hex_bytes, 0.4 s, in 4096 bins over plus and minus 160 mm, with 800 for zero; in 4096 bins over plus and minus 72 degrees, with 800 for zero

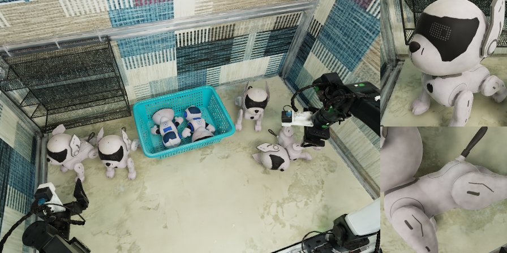R 397 675 440, -11 98 14, 21 -12 97, 84. L -390 705 260, -25 10 96, 97 -2 25, 91. Camera 823, 0 82 57, 100 -1 0

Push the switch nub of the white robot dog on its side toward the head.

7E78797F285180D89B12F800800800800800800002
